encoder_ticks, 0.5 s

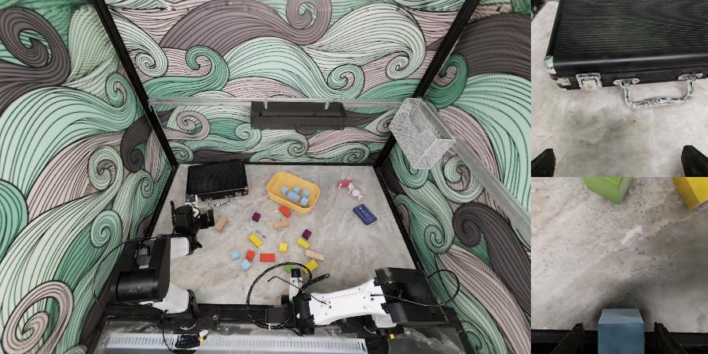R joints 93 95 48 -43 22 91, 52 -51 27, 39 1 -92, 3 -100 0, 51. L joints 7 88 25 30 3 -2, 377 335 78, 85 4 -53, 8 -100 5, 93. Camera -116 45 886, 66 1 -76, 2 -100 0
3105,3127,2590,1555,2300,3086,51,2125,3047,2330,2392,2080,2027,93

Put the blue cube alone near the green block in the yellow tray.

3092,3105,2605,1522,2304,3072,0,2125,3047,2330,2392,2080,2027,93
